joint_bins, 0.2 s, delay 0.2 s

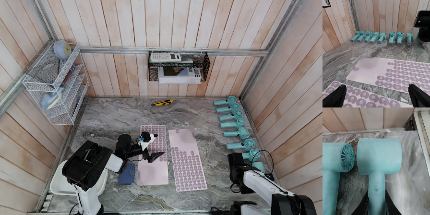R joints -3 68 19 -35 43 86, 143 -424 29, 4 -68 -74, -100 1 -6, 22. L joints -23 107 31 65 47 12, 318 33 117, 32 -94 -13, -95 -31 -6, 94. Camera -93 48 896, 64 -3 -76, -2 -100 3

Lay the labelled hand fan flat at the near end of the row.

127 138 130 131 128 128 0 128 128 128 128 128 128 255
